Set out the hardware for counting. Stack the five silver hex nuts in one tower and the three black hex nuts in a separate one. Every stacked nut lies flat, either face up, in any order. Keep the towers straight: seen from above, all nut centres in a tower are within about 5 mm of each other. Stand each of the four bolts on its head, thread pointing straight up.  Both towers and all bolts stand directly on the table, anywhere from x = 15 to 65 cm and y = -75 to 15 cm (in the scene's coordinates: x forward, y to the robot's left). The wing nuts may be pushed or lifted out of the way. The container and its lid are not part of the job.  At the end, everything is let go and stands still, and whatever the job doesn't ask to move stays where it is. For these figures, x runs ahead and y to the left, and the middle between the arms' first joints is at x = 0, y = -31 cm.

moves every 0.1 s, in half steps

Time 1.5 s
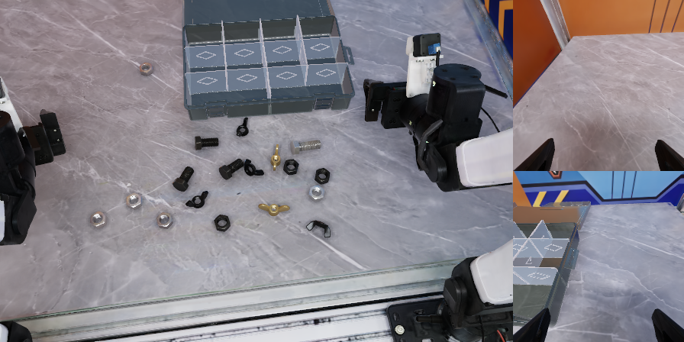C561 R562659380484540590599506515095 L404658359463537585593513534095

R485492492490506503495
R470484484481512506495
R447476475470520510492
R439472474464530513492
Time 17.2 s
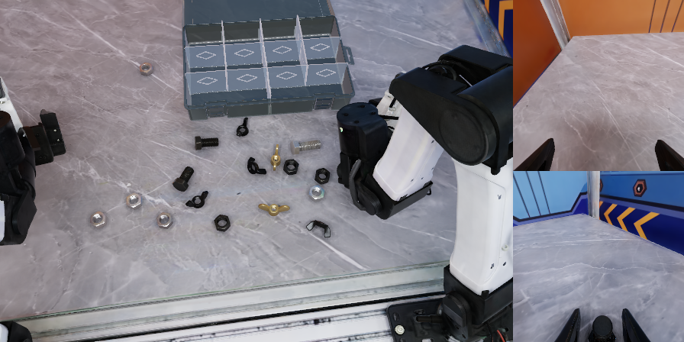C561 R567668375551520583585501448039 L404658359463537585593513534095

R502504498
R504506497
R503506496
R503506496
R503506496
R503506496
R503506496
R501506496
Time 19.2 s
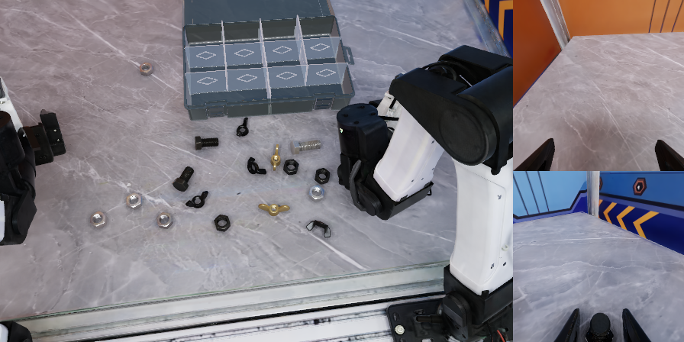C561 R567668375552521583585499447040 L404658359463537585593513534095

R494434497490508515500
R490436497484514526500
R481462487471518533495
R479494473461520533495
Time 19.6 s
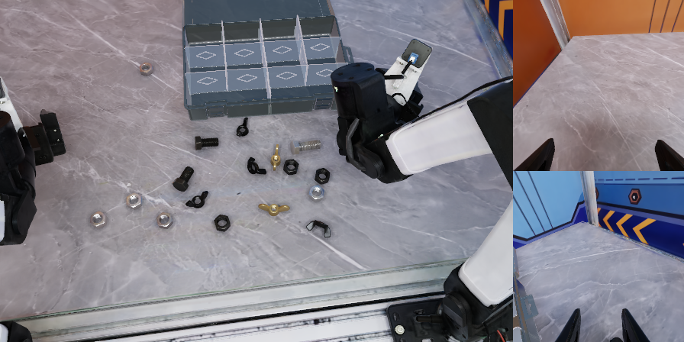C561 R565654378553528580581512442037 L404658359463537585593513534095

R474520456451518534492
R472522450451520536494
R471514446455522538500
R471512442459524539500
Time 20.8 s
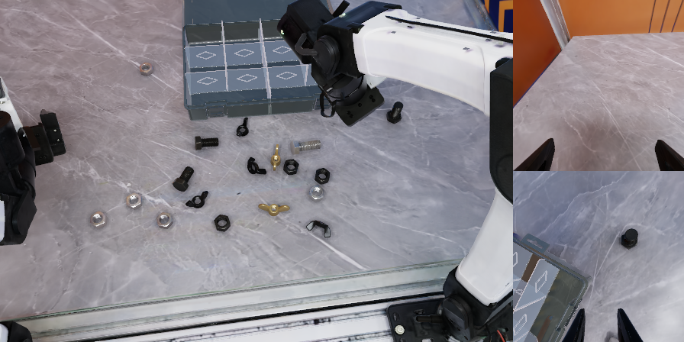C561 R543658368531587539551520416031 L404658359463537585593513534095

R460516448461522537500
R462514453461524539500
R462514455461524539500
R462512455461524539500
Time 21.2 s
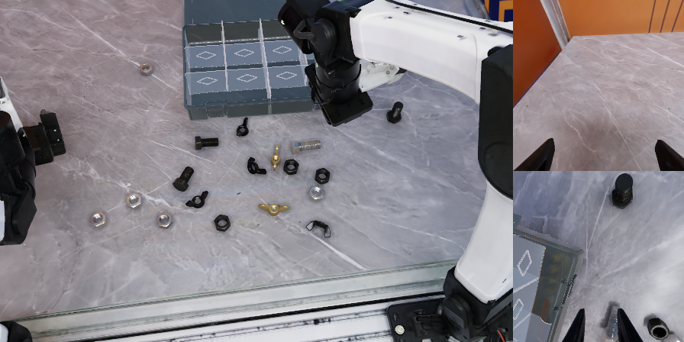C561 R537660364517595525540517410031 L404658359463537585593513534095

R460512454461522539500
R460512454461522539500
R471506462470516528500
R474504464473514525500
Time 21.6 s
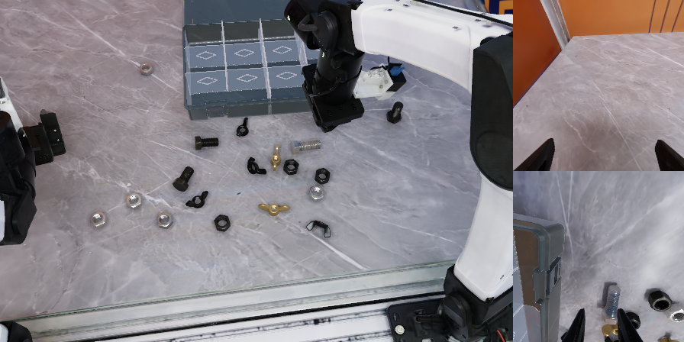C561 R531663361499600509527509404031 L404658359463537585593513534095

R476502469475512523500
R483502474477512519500
R491506479482508512500
R494506481487506506500
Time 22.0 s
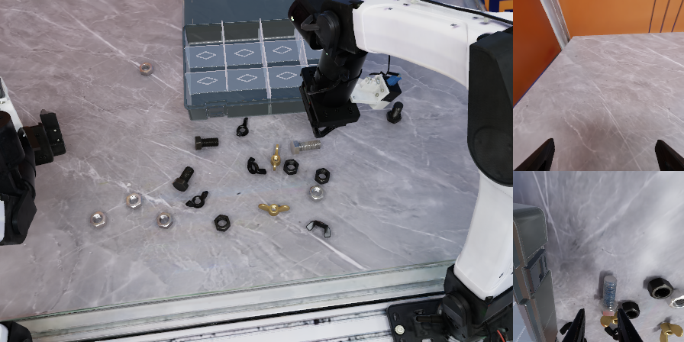C561 R528665359491600503523505403030 L404658359463537585593513534095

R498510484490504503500
R502514482490502501500
R505520480490502501500
R507516479490502499500
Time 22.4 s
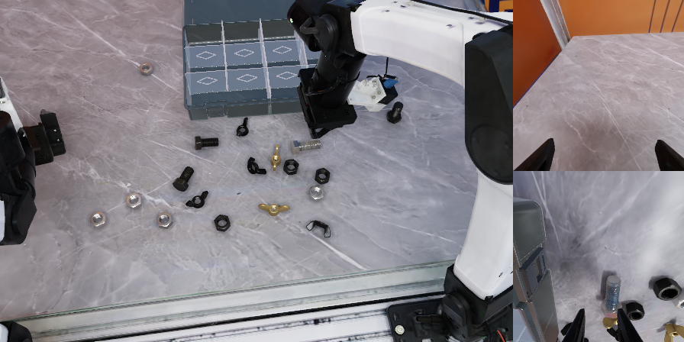C561 R527666359489599503522505403030 L404658359463537585593513534095

R509510479490502499500
R509504481490502499500
R509504479490502499500
R509504479488502496500
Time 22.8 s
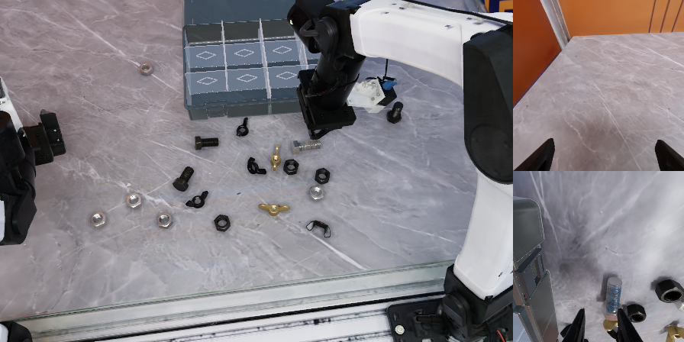C561 R526667359488599503522506403030 L404658359463537585593513534095

R511504479488502496500
R511502479490502497500
R508500485492502497500
R506500489
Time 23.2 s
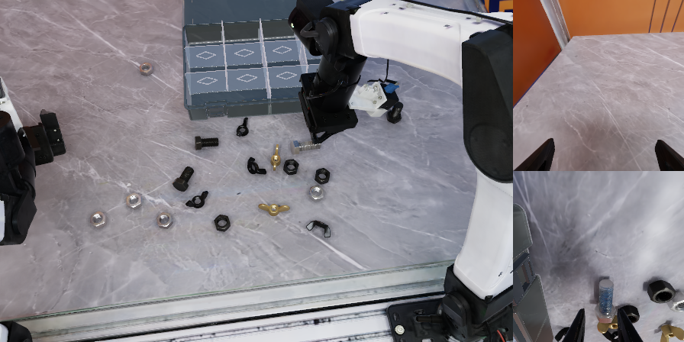C561 R528667357489599499521502402030 L404658359463537585593513534095

R503498492
hold
hold
hold
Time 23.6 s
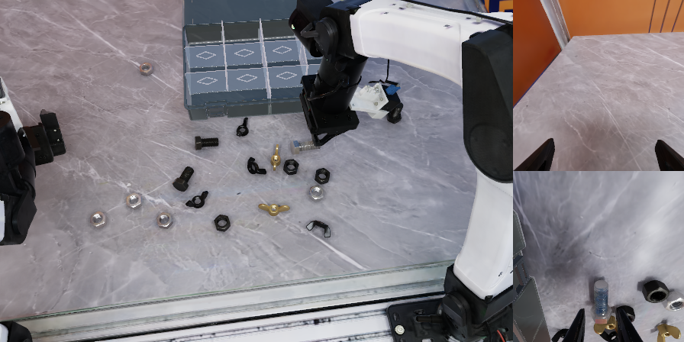C561 R528668357490599498521500402030 L404658359463537585593513534095

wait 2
R498508502499498508500
R500518502498496518500
R500526502498496516500
R495524507502496512500
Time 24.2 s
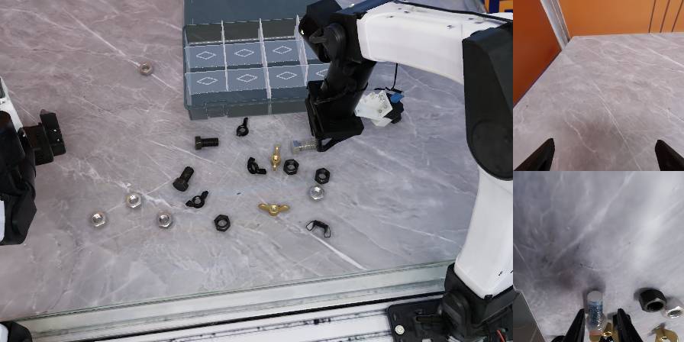C561 R530671356486599495519498402030 L404658359463537585593513534095

R487518510505494509500
R489518511505494507500
R491520509503494504500
R493524507504496503500
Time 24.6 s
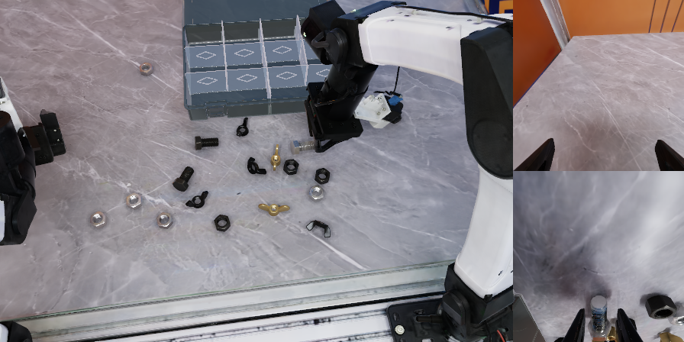C561 R529672356483599496520500402030 L404658359463537585593513534095

R493524505
R495518505
R495510507
R495508507
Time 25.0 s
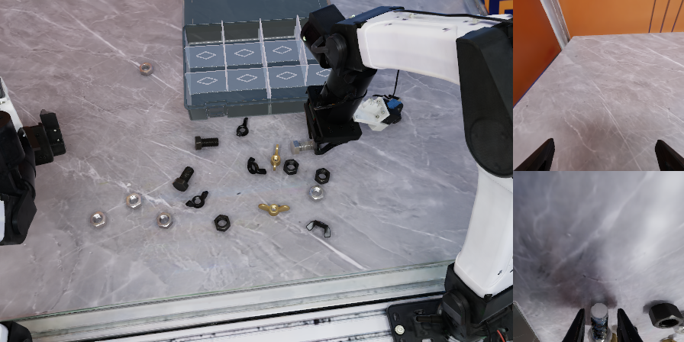C561 R529674356483598497520500402030 L404658359463537585593513534095

R495506505
R495506505
R497506504
R498504502
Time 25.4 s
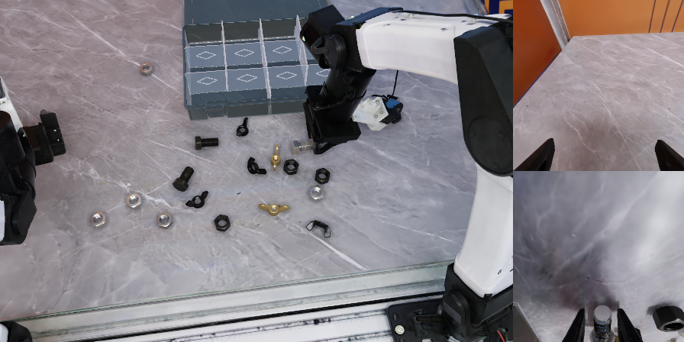C561 R529675357483598497521501402030 L404658359463537585593513534095

hold
hold
hold
hold
R500500498500500500495
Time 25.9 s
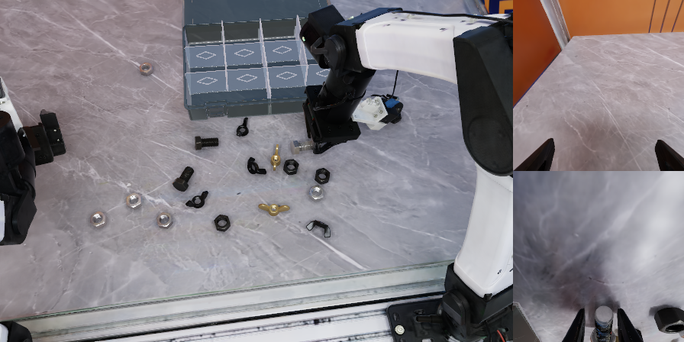C561 R528675357483598498521501402030 L404658359463537585593513534095

R500500498500500500495
R500500500500500500492
R498498500500500500492
R498498502500500500492
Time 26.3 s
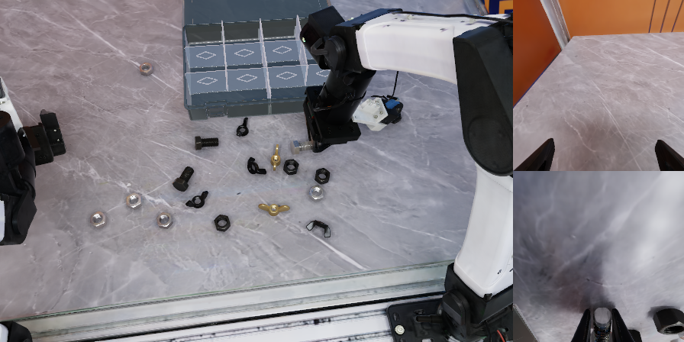C561 R529675357483598497521501402019 L404658359463537585593513534095

R498498502500500500492
R498498502500500500492
R500498502500500500493
R500498502500500500495
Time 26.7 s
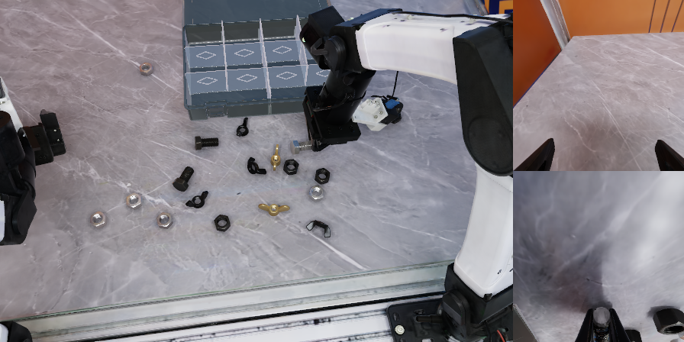C561 R529675357483598497521501402015 L404658359463537585593513534095

R500498502500500500495
R500474500503498496506
R502452500503498492500
R512440504511496479500
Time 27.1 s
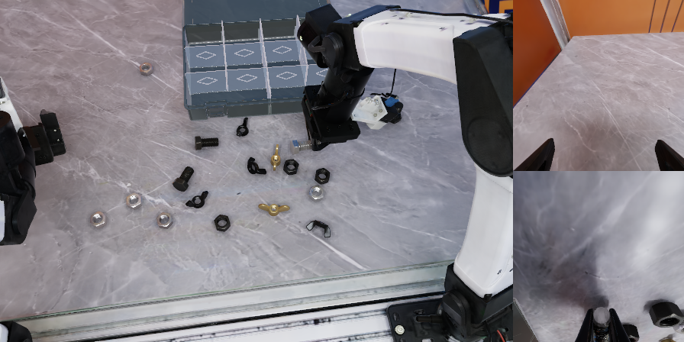C561 R528673357485599496523500403015 L404658359463537585593513534095

R521434507519494466500
R538438503524494457500
R550438505526494453500
R561442508531496452500
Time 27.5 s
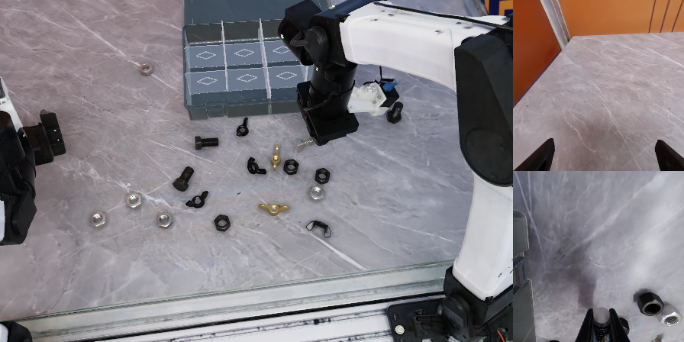C561 R531668356503600503530502405015 L404658359463537585593513534095

R569444513533496450500
R571448515533496448500
R573454514533494446500
R577458512534494444500
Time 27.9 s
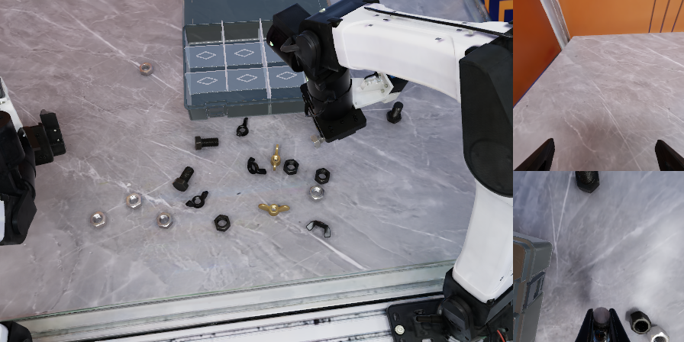C561 R537664357525596516536506407015 L404658359463537585593513534095

R580460509534494444500
R581458511534494444500
R579456512536494444500
R579456514538494444500
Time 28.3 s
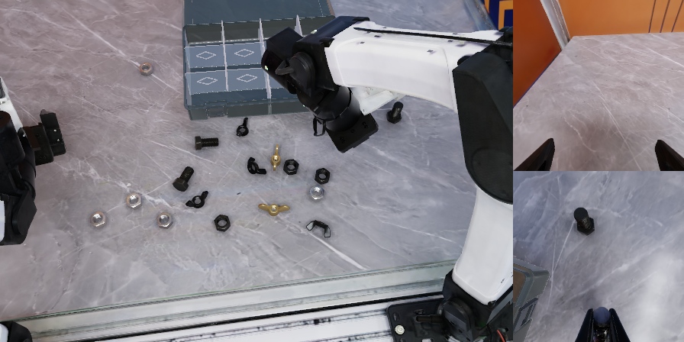C561 R545664357544586525542505409015 L404658359463537585593513534095

R577456516540492445500
R572454518542492445500
R570452521543490447500
R568452523543490447500
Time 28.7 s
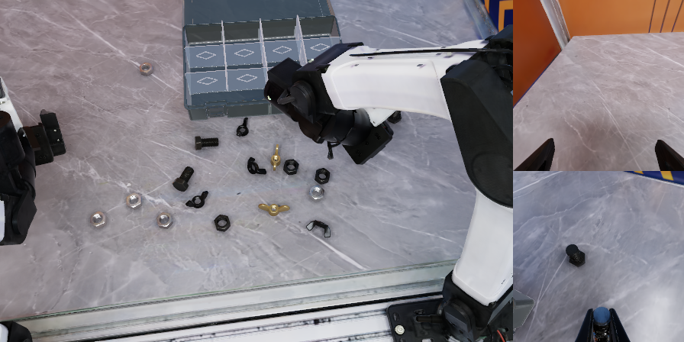C561 R556663356563568537549503413015 L404658359463537585593513534095

R566452523544490445500
R561452524544488445500
R559452524544486443500
R560458522542486443500
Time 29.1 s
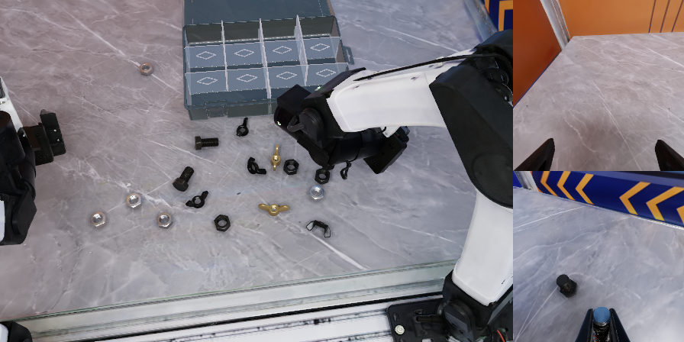C561 R565662357574546549554502416015 L404658359463537585593513534095

R560460522542486441500
R552464521540488445500
R546464520539490449500
R528476520534492460500
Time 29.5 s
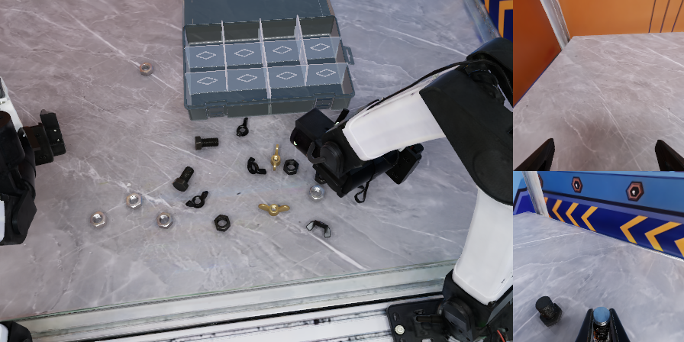C561 R573663357577524559561497421015 L404658359463537585593513534095

R512482520530496474500
R501480522528500484500
R502482514524504487500
R509486505518506488500
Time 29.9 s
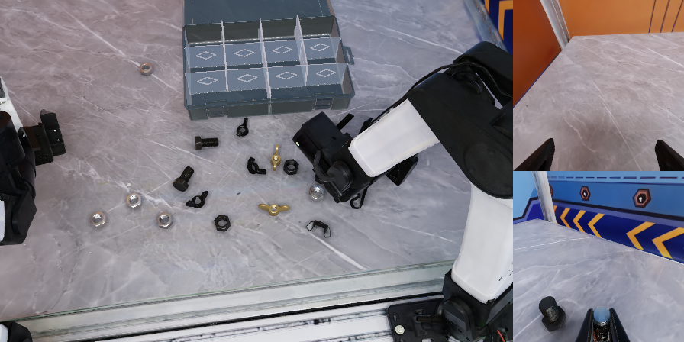C561 R572665360576517563564499423015 L404658359463537585593513534095

R512488500516506488500
R512490500515506490500
R510496499513506492500
R512500498511504493500
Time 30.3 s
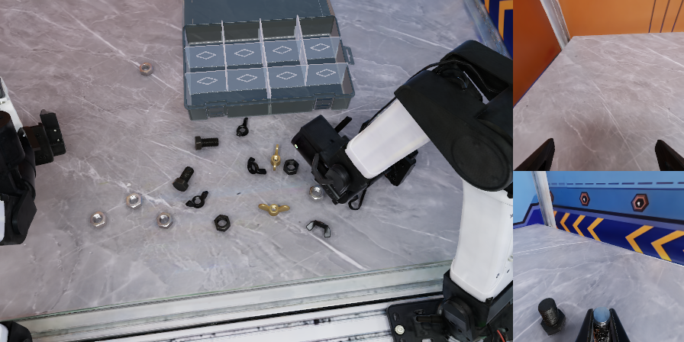C561 R572665360577512563563499422015 L404658359463537585593513534095

R510500497509504495500
R510500497506504499500
R510498497
R511500495
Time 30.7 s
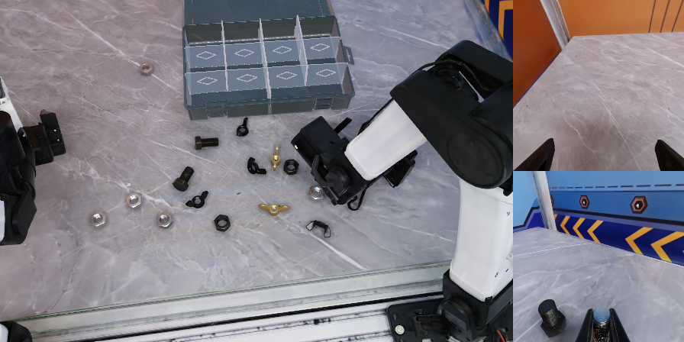C561 R572665360577511563563500422015 L404658359463537585593513534095

R510498497
R510498497
R508498497
R506500497
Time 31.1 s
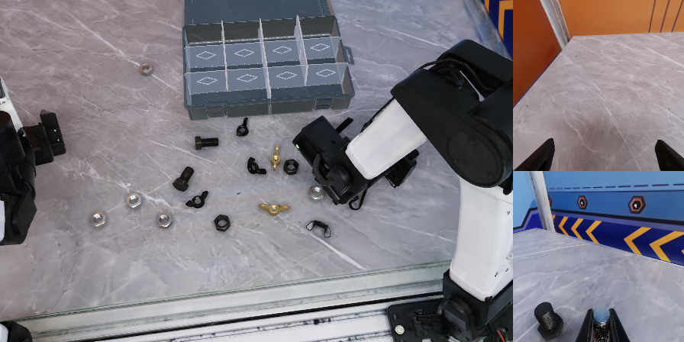C561 R573665360578510562562501422015 L404658359463537585593513534095

R504498497
R502498498
hold
hold
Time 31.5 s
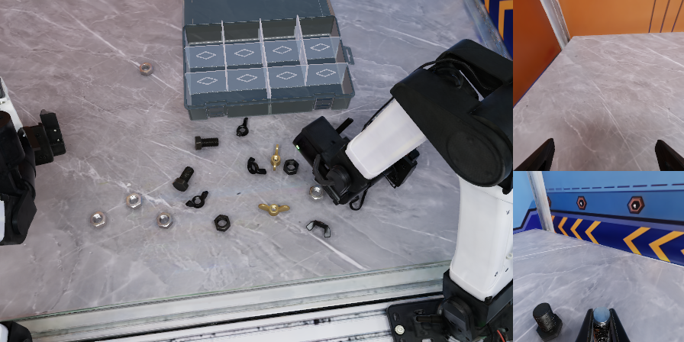C561 R574665360578510562562502421015 L404658359463537585593513534095

R502500498500500498525
R500498498500500498525
R500498498500500498516
hold
